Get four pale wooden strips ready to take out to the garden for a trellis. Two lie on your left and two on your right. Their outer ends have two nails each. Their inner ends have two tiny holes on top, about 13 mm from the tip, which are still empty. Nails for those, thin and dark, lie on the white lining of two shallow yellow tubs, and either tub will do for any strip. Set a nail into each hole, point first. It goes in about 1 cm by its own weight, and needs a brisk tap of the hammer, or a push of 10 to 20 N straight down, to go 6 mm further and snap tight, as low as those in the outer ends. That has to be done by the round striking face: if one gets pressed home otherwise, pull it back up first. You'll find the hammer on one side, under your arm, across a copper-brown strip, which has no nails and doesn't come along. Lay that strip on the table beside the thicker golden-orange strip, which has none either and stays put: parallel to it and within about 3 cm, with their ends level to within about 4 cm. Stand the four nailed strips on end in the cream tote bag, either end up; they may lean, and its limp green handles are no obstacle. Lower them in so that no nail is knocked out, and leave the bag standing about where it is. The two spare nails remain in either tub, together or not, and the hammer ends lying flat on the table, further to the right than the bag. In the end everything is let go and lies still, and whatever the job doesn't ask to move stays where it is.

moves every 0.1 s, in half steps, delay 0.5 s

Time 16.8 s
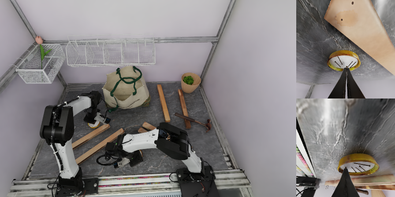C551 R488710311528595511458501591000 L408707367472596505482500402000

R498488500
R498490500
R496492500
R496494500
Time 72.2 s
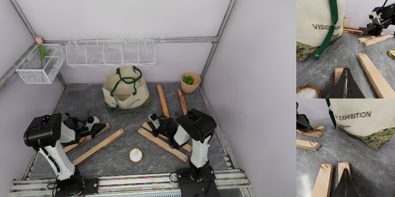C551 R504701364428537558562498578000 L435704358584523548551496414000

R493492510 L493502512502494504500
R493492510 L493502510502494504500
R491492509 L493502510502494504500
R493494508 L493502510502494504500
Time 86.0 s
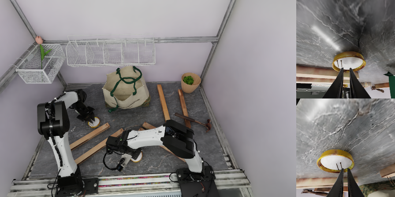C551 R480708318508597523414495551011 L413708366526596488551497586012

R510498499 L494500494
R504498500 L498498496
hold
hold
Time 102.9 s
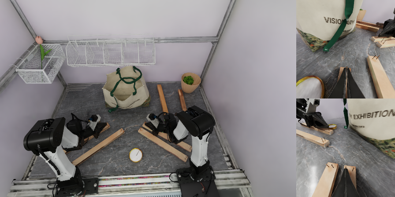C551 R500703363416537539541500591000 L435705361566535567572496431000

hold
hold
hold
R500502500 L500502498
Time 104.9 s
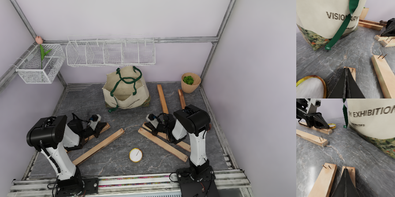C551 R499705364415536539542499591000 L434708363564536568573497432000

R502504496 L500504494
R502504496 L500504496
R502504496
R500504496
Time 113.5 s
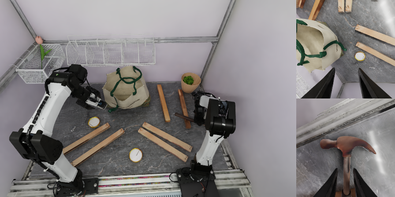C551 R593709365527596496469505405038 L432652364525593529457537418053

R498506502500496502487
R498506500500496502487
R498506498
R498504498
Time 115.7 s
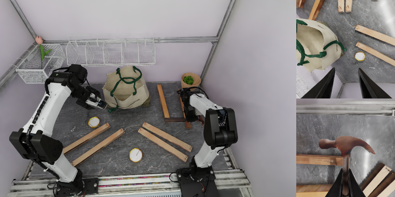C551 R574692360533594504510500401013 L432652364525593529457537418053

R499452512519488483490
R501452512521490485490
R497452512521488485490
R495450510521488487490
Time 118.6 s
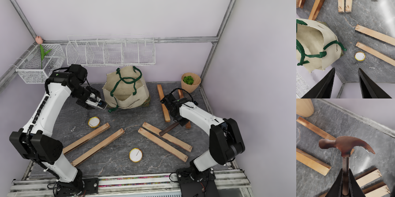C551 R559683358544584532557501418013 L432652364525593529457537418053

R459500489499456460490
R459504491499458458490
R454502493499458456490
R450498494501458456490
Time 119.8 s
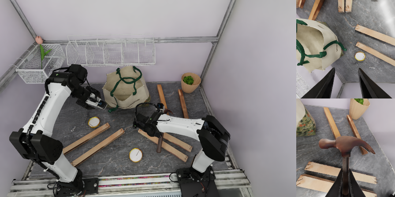C551 R527678354539565565592471474013 L432652364525593529457537418053

R429486507513464451490
R427486509515464451490
R423486511516466449490
R423484511518466449490
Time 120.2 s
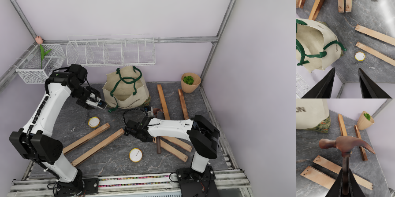C551 R516677353536557574589454492013 L432652364525593529457537418053

R419484510518466449490
R417486510520468449490
R413486512520470449490
R411486514522472449490
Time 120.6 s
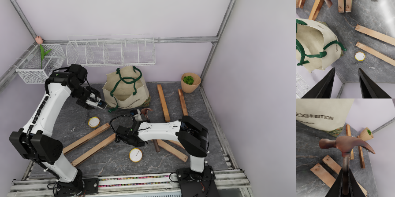C551 R504675353531548582580440505013 L432652364525593529457537418053

R411486514521474451490
R409484514521476451490
R407484515521478455490
R403484515521480457490
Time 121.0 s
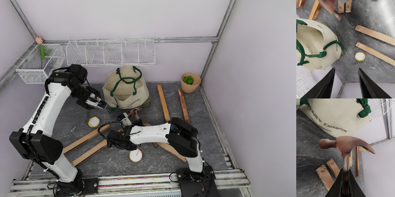C551 R489674353524537590560422516013 L432652364525593529457537418053

R403484515521482459490
R401482515521484461490
R401482515520486465490
R407482515518488471490
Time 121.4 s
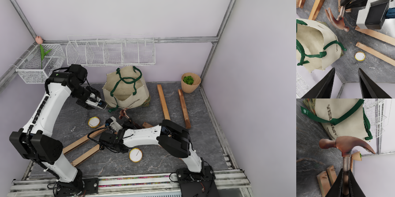C551 R475673354517526595538409518013 L432652364525593529457537418053

R427482513515492483490
R443492510513494491490
R457502509510496499490
R461510507508496503490
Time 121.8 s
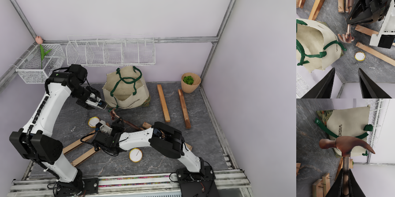C551 R461674355510517598513402515013 L432652364525593529457537418053

R470510506506494506490
R476510502503494510490
R482508503503494514490
R484512503503496516490
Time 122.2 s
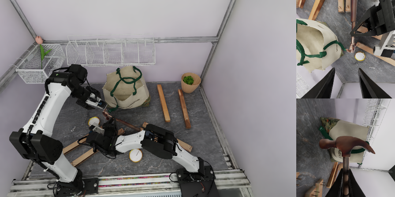C551 R451675357508509599496401509013 L432652364525593529457537418053

R484520501501494514490
R484526501501494514490
R484528501501494514490
R484522501501494514490
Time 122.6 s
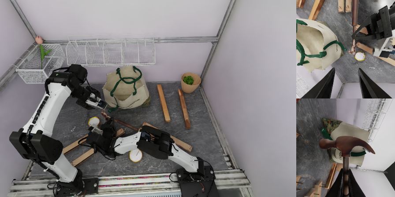C551 R449677357508507599491401507013 L432652364525593529457537418053

R484516501501492514490
R484510501499492514490
R486506501499492514490
R486508501499492514490
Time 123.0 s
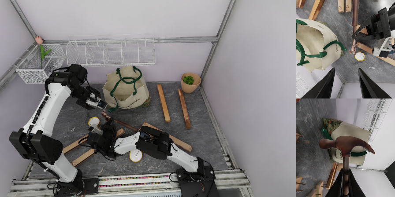C551 R448679357509506599492401507013 L432652364525593529457537418053

R486508501499492514490
R486506501499492514490
R486508501499494512490
R490508501499494508490
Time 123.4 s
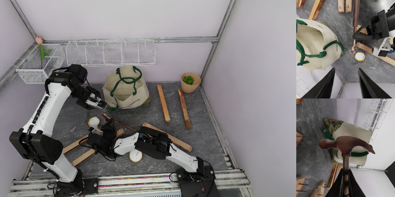C551 R448681357509506599492401507013 L432652364525593529457537418053

R494508502
R496504500
hold
hold
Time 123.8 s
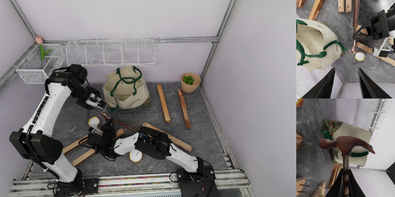C551 R448680357508506600495400507013 L432652364525593529457537418053

hold
hold
hold
hold
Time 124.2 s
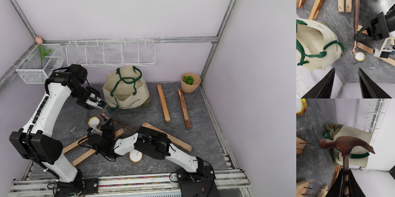C551 R446681358505507600499400507013 L432652364525593529457537418053

hold
L500528500486500503500
L500556500472500506500
L500582502459500507500
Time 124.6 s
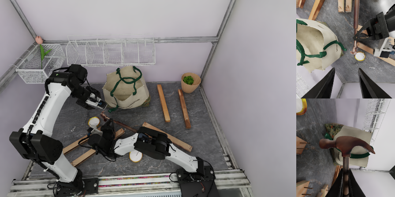C551 R447681357505507600499400507013 L432652364525593529457537418053

L498592500455500509500
L496588498459500511500
L496574498467500512500
L496550498477498510500
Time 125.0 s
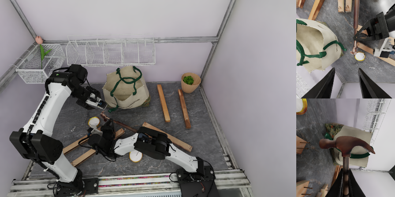C551 R447682357505507600498400507013 L432653364525593527456535417053

L494542500483498509500
L492536499485498507500
L494538500485498507500
L494538498485498507500
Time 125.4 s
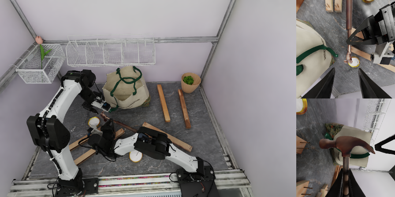C551 R447682357505507600498400507013 L433668364522597505455514412053

L494528498490498505500
L494524496494498506500
L494524496496500504500
L494528496496500504500
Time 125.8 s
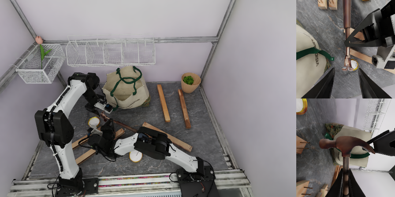C551 R447682357505507600498400507013 L433675365520598497455506411053

L494526500
L494526502
L494524500
L494518500
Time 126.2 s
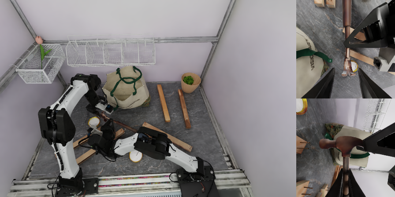C551 R447682357505507600498400507013 L433679365519598493455503411053

L494510500
L494506500498500504460
L494506498498500504460
L494506498498500504465
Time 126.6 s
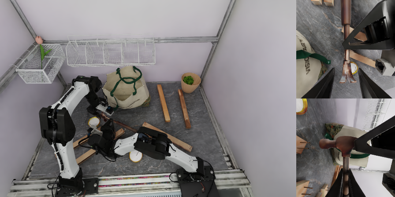C551 R447682357505507600498400507013 L433682364519598492455502411053

L496506502498500504478
L496506502498500504478
L496506502498500504478
L496506502
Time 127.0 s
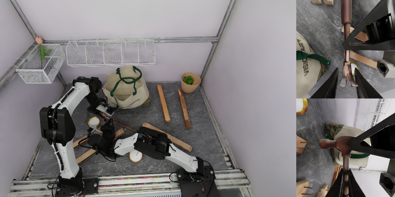C551 R447682357505507600498400507013 L433683364519598492455502411029

L496506502
L496504500
L496502500
R498496500 L496502500
R498496500 L496502500
R500496500 L496502500
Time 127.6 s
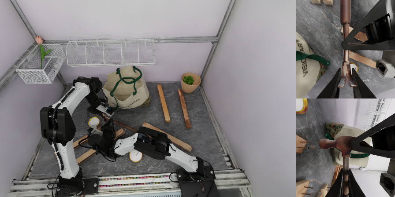C551 R447682357505507600498400507013 L433683364519598492455501411023

R498496500 L496502500
R500496500
R498496500
R500496500
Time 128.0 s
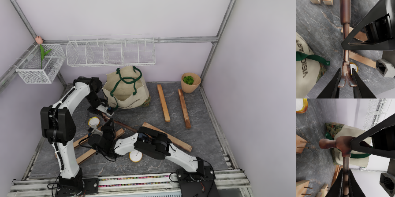C551 R447682358505507600497400507013 L433683364519598491455501411023

R500496500
R500496500
R494510500 L492512499
R488526501 L486524501500500500490
R488524501 L488524501
R490518501 L490518499
R494520502 L494520500
R494526500 L496524500
R498552498497498484490 L488552493494502502490
R502572498494496470490 L481570487487502507490
R504562498494496470490 L481560487487502507490
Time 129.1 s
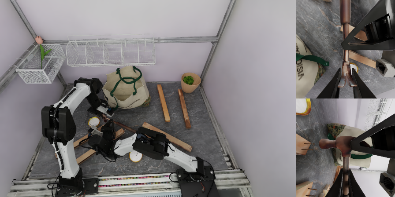C551 R446685358505507600498400507013 L432686365517598491455500411023

R508578497489492455490 L473574478481502513490
R515608493486490439490 L466600472475504518490
R515606493486490441490 L466598472475502518490
R515604493486490441490 L466594474477504518490
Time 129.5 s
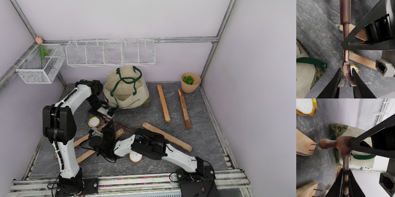C551 R446689358505507600498400507013 L432690365517598490455499411023

R508566497489492457490 L475558482485502513490
R504528498494496474490 L483522491492502505490
R500492500497498488490 L490486497498502502490
R498456500500500502490 L498454498504500496490
R509454489 L509452485504498496490
R520454475500496500490 L520452471504496494490
R522480477 L520478473504496494490
R517506481 L514504479506496494490
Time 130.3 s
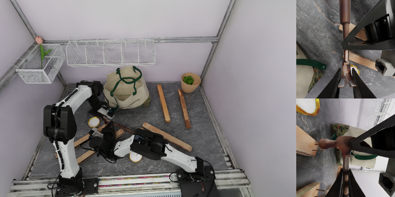C551 R446690358505507600497400507013 L432691365517598489455498411023

R511538491497496486490 L497536482498498500490
R512562495494494470490 L487560483491500507490
R512562499494494470490 L489558487489500507490
R518586497489492453490 L479582479483502513490
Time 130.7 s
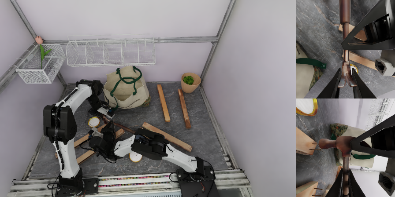C551 R446687357505507600498400507013 L433689363516598489455497411023

R524608496486490439490 L470600470477504518490
R524606496486490441490 L470598472477504518490
R524604496486492441490 L472594474479504519490
R518566499491494457490 L481556483485502511490
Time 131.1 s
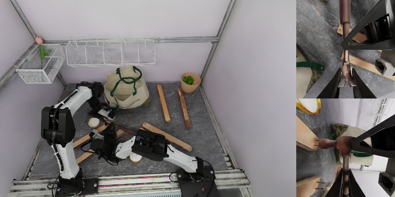C551 R447689354503507600497400507013 L433690361516598489456497410023

R512528501494498474490 L490520493494502506490
R508492503499500490490 L498486500500502500490
R506456504502502504490 L506452502506500494490
R524444498 L524442496506498494490
R545434491500498502490 L545432489506496494490
R569444485 L568440481507494492490
R582454480500496502490 L578450475507492492490
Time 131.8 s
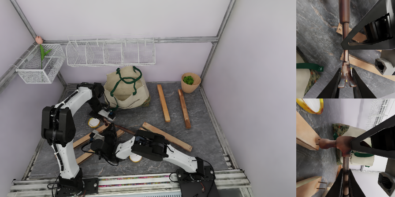C551 R447689354503507600496400507013 L433691361516598489456497410023

R578466479500494504490 L574464473508490495490
R568472481502494504490 L564470476508490495490
R555476486502494504490 L554476480508490495490
R534478494500494504490 L533478488508492495490
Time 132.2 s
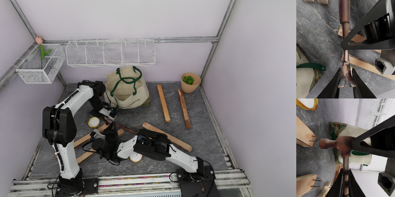C551 R451685354503507600496400507013 L437687360516598488456496410023

R528478496500494504490 L527480490506492494490
R524478496 L525480492506492494490
R528480496 L527482492508494495490
R526480496 L523482492509494493490
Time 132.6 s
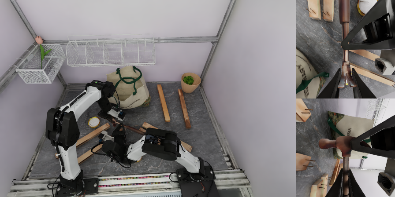C551 R463683350501507600496400507013 L449685357516598489458496409023

R524482496 L521482493509494493490
R522480498 L521482493509494493490
R524478498500498504490 L523480494509494493490
R524480498 L520480495509494493490
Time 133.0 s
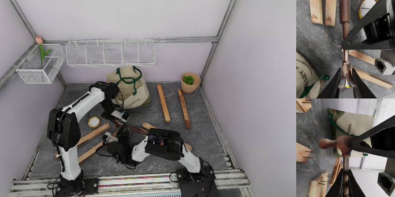C551 R468684349499507600496400507013 L453685355516598489460496409023

R520478499 L516480497509494493490
R512478501 L510480499508496495490
R508478503 L506480500508496495490
R508478503 L504478500508496495490
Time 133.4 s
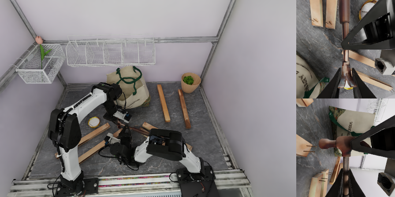C551 R470684348498507600496400507013 L456686354516598489460496408023

R508478503 L504478500508496495490
R508478503 L504478500508496495490
R508480503 L504480502508498495490
R508484505 L504484504506498494490
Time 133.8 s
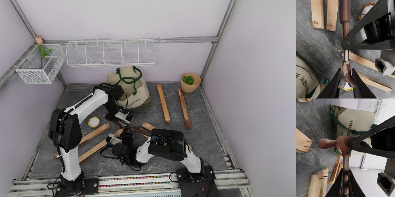C551 R472684347497507600495400507013 L458686353516598489461496408023

R506492506502502506490 L506492506504500494490
R504498504502502506490 L506498504
R502498504502502506490 L506500502
R502498502502502506490 L504500502
R502498502502502506490 L504498502
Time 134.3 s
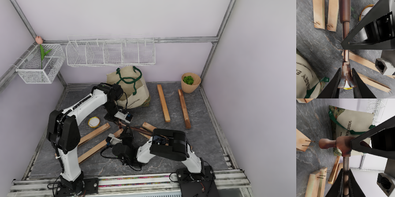C551 R472682347496507600494400507013 L458684353516598491463498407023

R502498502502502506490
R500500502502502506490
R500500502500500506490
R500500502499500508490
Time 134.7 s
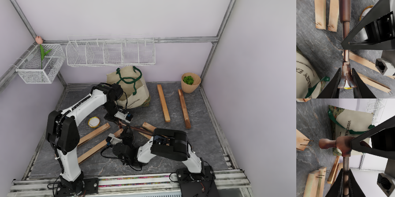C551 R473682347496507600494400507013 L458683353517598492463499407023

R500500502500500506490
R489514507500502506490 L489512507
R481528513500504506490 L479526513500502502490
R481526511500502506490 L479524513
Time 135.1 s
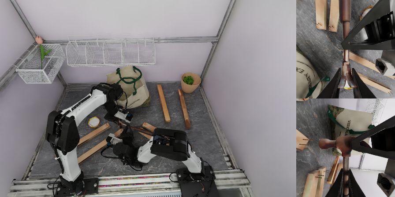C551 R473682347496507600494400507013 L458683353517598492463499407023

R485522507 L483520509
R494524502 L492524505
R494536502 L494536502
R500558500497498488490 L482560493489502507490
R504574498494496472490 L473578486481502515490
R504560498494496472490 L473566488483502515490
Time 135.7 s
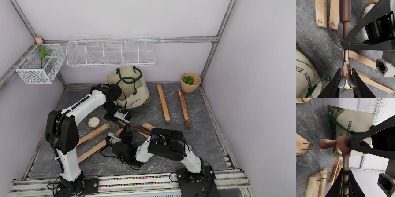C551 R471683348497507600495400506013 L457685354517598494463501407023

R510572495493494457490 L464578475474504522490
R517586489490492441490 L451594460468504530490
R517586489490492441490 L451594460468504530490
R517584489490492443490 L451590460470504530490
